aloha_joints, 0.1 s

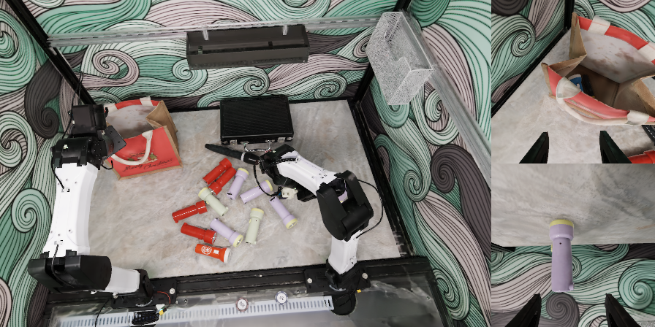R joints 29 108 76 -85 44 -52, 276 -281 122, 6 -76 -64, 100 6 3, 60. L joints 1 87 96 -62 -16 -30, 380 358 302, 60 29 -75, 55 -82 13, 46. Camera -111 -27 979, 50 -2 -87, -7 -100 -2
[0.013, 1.514, 1.684, -1.074, -0.286, -0.527, 0.50, 0.509, 1.879, 1.325, -1.490, 0.762, -0.902, 0.64]

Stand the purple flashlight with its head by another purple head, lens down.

[0.013, 1.514, 1.684, -1.074, -0.286, -0.527, 0.49, 0.573, 1.915, 1.422, -1.527, 0.629, -0.943, 0.64]
